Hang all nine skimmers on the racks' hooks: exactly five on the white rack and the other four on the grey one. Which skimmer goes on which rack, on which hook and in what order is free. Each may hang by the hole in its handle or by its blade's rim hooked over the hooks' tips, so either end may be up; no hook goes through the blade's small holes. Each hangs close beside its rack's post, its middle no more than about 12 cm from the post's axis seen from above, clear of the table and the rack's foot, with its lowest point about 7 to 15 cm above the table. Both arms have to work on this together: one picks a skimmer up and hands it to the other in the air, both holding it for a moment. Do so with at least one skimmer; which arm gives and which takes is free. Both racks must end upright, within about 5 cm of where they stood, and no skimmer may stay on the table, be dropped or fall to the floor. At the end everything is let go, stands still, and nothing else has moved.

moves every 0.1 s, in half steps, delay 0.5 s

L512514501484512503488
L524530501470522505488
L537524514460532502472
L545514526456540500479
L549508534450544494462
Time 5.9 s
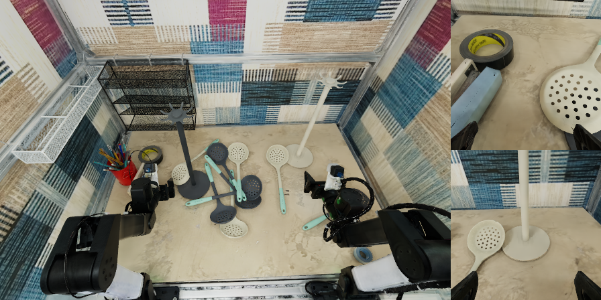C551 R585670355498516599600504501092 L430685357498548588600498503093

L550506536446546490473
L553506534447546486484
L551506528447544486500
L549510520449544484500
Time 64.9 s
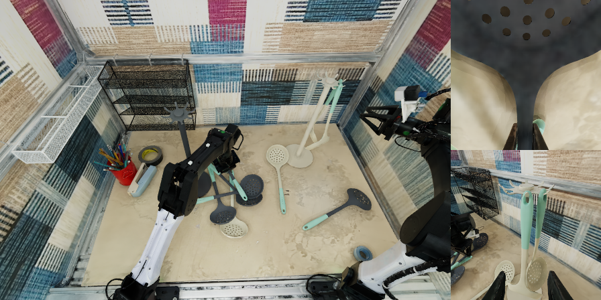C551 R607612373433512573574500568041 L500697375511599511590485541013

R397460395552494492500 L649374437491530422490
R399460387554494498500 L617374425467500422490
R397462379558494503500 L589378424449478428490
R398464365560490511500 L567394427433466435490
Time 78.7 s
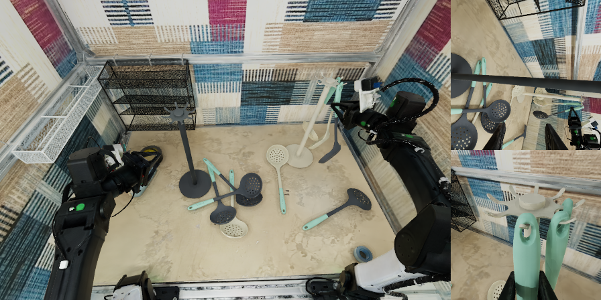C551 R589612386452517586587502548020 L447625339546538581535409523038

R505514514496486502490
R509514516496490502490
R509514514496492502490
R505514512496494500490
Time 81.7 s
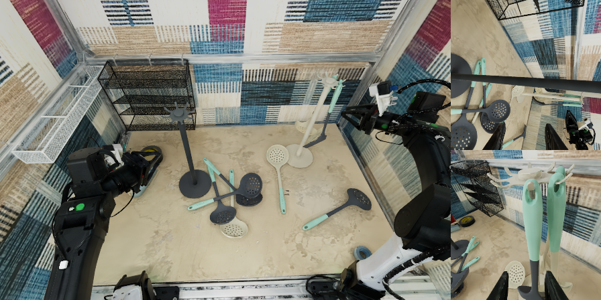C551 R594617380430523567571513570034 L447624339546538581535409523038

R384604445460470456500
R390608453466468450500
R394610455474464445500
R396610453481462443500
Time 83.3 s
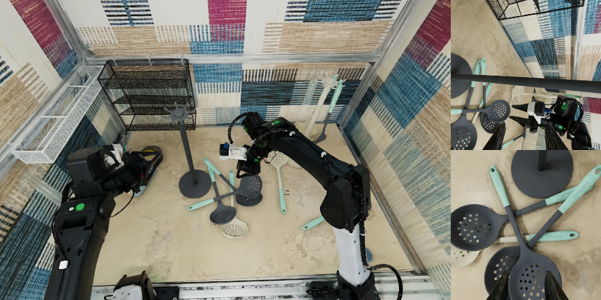C551 R505665351457590498508506599034 L447624339546538581535409523038

R481542475509484480500
R503528486505492484500
R518518497501498486500
R520516501501500488500
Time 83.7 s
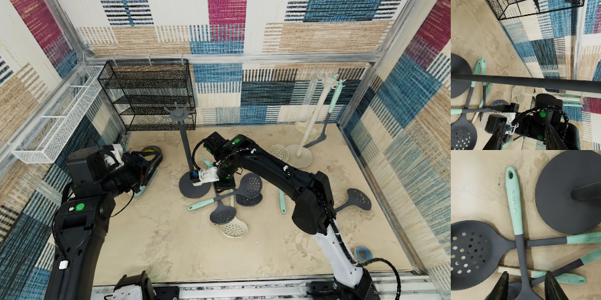C551 R487677343473596502481492598034 L447624339546538581535409523038

R520516499498500490500
R520520497498500490500
R518518495496500490500
R516518495496500492500
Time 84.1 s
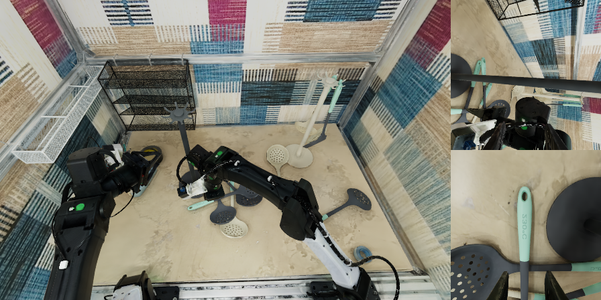C551 R479681338478597506471488595034 L447624339546538581535409523038

R510512496496500494500
R506508498
R504506498
hold
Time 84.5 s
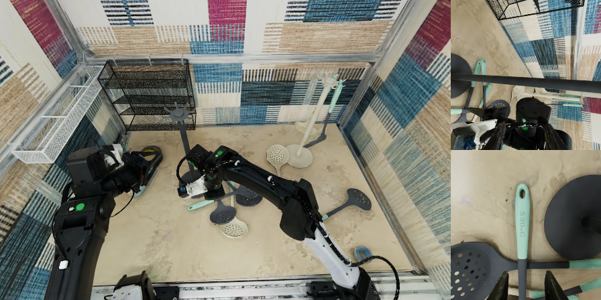C551 R480682339480598507470487595034 L447624339546538581535409523038

R496496500
R496494502
R496494502
R496494502
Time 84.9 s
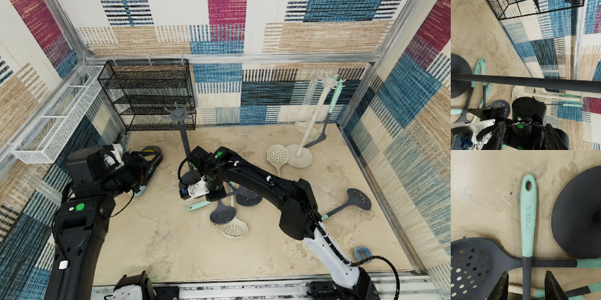C551 R482684338483598505470490595034 L447624339546538581535409523038

R496496502
hold
hold
hold
R482518509504502510500
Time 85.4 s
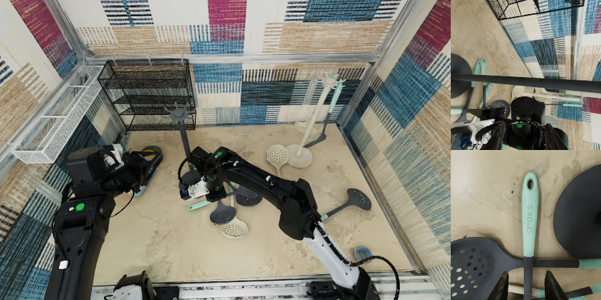C551 R482684338484599505470490595034 L447624339546538581535409523038

R467534517505504516500
R467536517503504516500
R473530511501502514500
R480528507500502510500
R490540500
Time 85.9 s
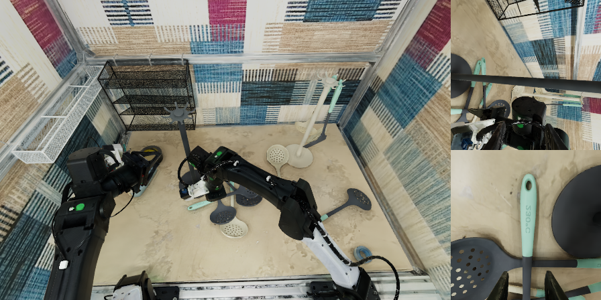C551 R482683338483598506470489595034 L447624339546538581535409523038

R494540496496502502500
R496538494
R496528496496504500500
R498524494
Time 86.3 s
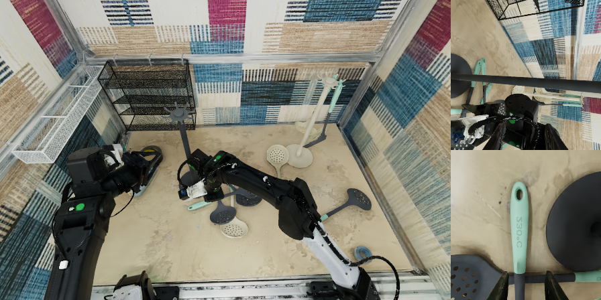C551 R479689340479597508470486594034 L447624339546538581535409523038

R498522494496502500500
R498522492
R498526492494502500500
R500528490494502498500
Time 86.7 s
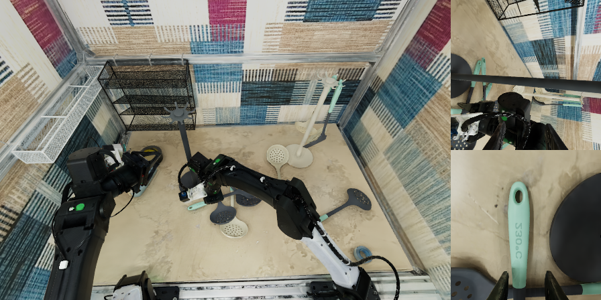C551 R479693340479597507470487595034 L447624339546538581535409523038

R498520492
R496510492
R496504494
R496500494
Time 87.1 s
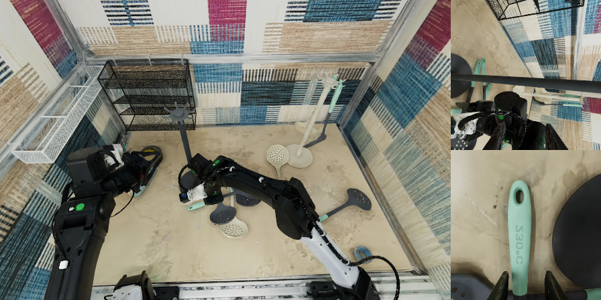C551 R479695340479598507470487595034 L447624339546538581535409523038

R496500496
R496500494
R498500496
hold
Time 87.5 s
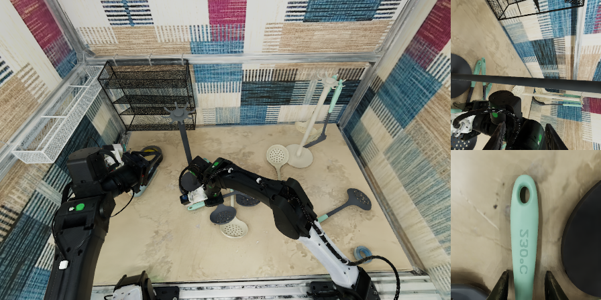C551 R479698340481598505470489595034 L447624339546538581535409523038

R500500498500502502466
R500500498500500502466
R500498500500500500485
R500496500500500500484
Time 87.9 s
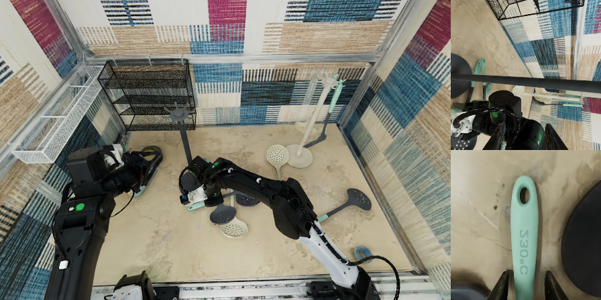C551 R479698340481598505471489595034 L447624339546538581535409523038

R500496500500500500484
hold
hold
hold
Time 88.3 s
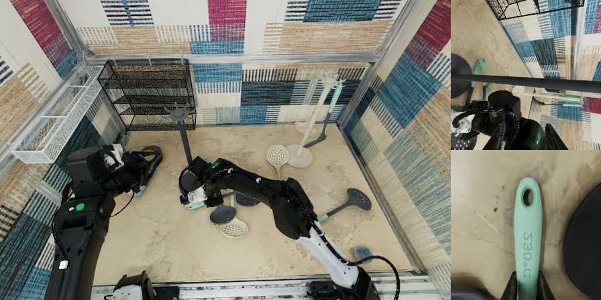C551 R479699340480598505472490595017 L447624339546538581535409523038

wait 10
R498498502
R498498504
R498498504
R498498504
hold
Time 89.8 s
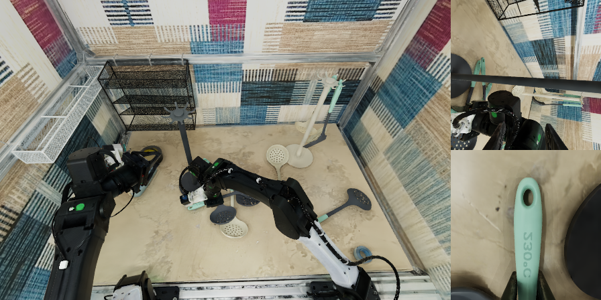C551 R479699339481598504472491595017 L447624339546538581535409523038

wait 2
R508486494498500496490
R519472489494500492490
R522444491496502494490
R524424495498504496490
R542404508500516502490 L500526500480488499500
R557378523504528508490 L502554500458476498500
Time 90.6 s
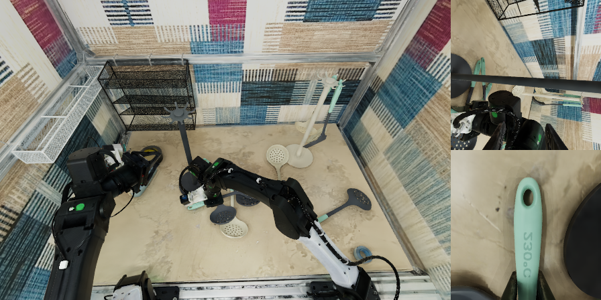C551 R479698339480598504472490595017 L447624339546538581535409523038

R586362540505544514490 L510576500438464503500
R608364547505556516490 L516588497426456509500
R622382545505562516490 L528588497425450527500
R620398545507564518490 L532588497426448541500
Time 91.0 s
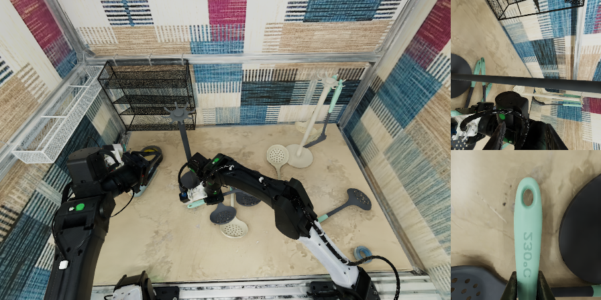C551 R480692339482598503472492596017 L447624339545538581534409523038

R616406545513564523490 L540588500439450559500
R612404547519566527490 L538586498453454574500
R614396551527566531490 L544586496468466585500
R614390555530568535490 L544578498480478589500
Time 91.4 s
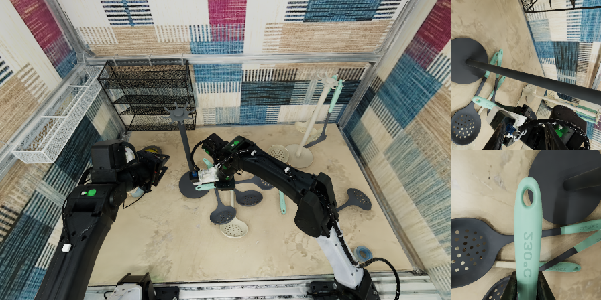C551 R492672345476597511494488599017 L454632341538559572533419549038

R616388555536568538490 L538570506488488588500
R616390555538568540490 L532564509492496584500
R616390551542568542490 L521562523489504574500
R618388549546566544490 L517564531483512567500
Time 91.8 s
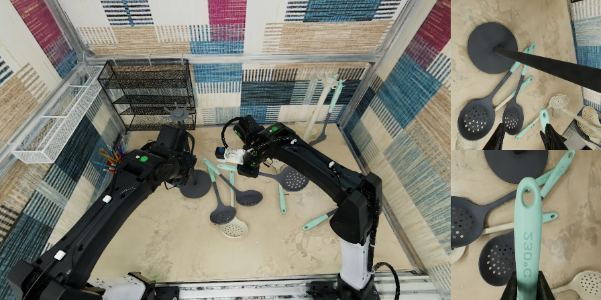C551 R512657352472593523528484595017 L471644343512583554543446573038

R620386547552564544490 L502572550475514557500
R620382547556564545490 L493578564468516551500
R620378545560562545490 L477580573466516541500
R620374545562560545490 L464578580469514533500
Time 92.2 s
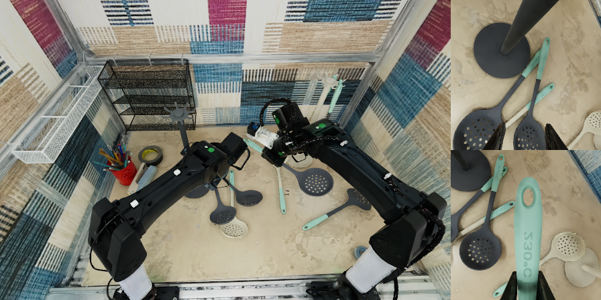C551 R532641358469583547561479577017 L486657346482586548558470575038

R620376539564556545490 L459568564473510525500
R623376535566554543490 L468560553477510519500
R611394533563546535490 L477542519481508517500
R599408534561540529490 L478526495481506515500
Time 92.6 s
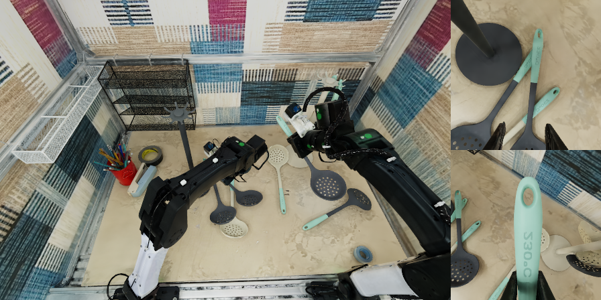C551 R553626363474565572586481548017 L494669357468585543567488573038

R564462545541528520490 L481516477483506515500
R538510552522518511490 L481512475485504513500
R516512541514510507490 L481514477485504513500
R511508531510508502490 L481514477485502513500
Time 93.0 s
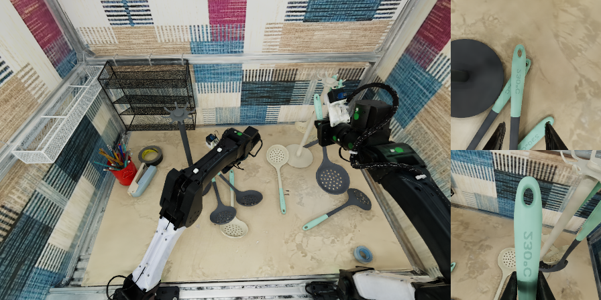C551 R572613367488541591598491517017 L492678372465585539569496572038

R511492515512506503490 L481514479487502513500
R512482509514506501490 L487512485492502510500
R512484509512506501490 L490508492496502506500
R510486506512506501490 L494506496
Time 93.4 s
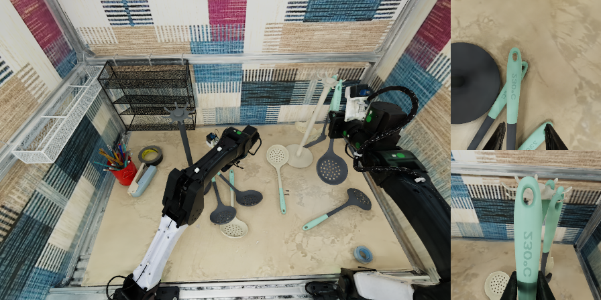C551 R581611372498527596600498503017 L491679373464585538570498571038

R510488506510504500490 L496502498
R508488504508504500490 L498496502
R504488502506502500490 L500494502
R500492502 L500494502
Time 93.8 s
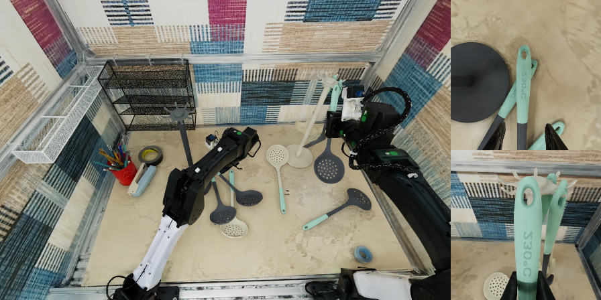C551 R582612374498527596600499502017 L490680371461586534571504570038

L502492504
L502492504
R498504498 L502492504
R498504498 L502494502
